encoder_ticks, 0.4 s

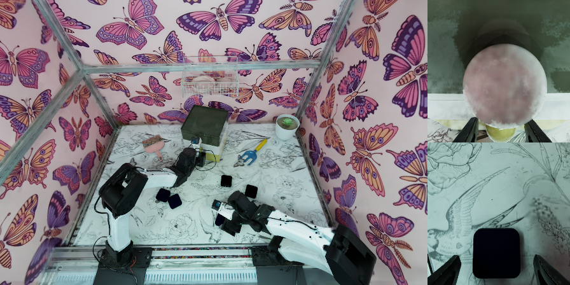R joints 49 58 21 -21 -10 -16, 135 -100 45, 20 52 -83, 93 -37 0, 78. L joints -37 115 61 29 -19 -7, 460 16 106, 88 -28 -38, -30 -95 -1, 47. Camera -126 -66 895, 63 1 -78, -1 -100 -2
2606,2705,2288,1814,1930,1863,78,1622,3357,2748,2384,1835,1970,47

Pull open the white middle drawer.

2606,2705,2288,1814,1930,1863,79,1626,3364,2753,2384,1837,1970,30
